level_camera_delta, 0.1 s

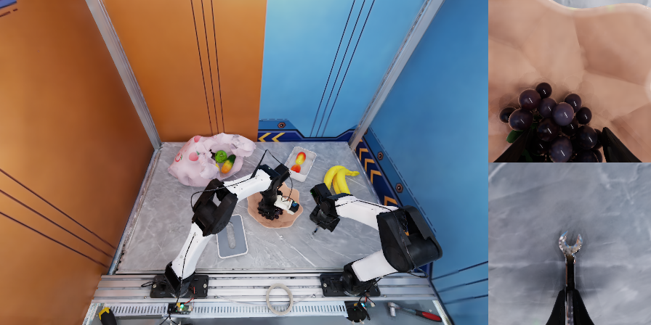R 339 861 384, 14 98 16, 75 0 -66, 8. L 125 821 425, 19 98 -9, -42 0 -91, 68. Camera 876, 0 76 65, 100 0 0

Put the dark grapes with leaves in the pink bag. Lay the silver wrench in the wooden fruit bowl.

R501490498499500499492 L497486499500500500492
